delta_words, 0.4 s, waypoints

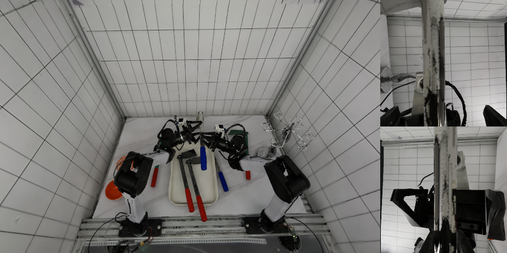R 54 641 473, -91 -15 38, -16 99 2, 21. L 50 634 516, 91 -16 39, -15 -99 -4, 91. Camera 896, -1 77 64, 100 1 0

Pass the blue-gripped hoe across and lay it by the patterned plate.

R up 1 near 1 tipaway 0 close 21 L right 6 down 5 away 4 tipnear 1 ccw 1 tipleft 1 open 1
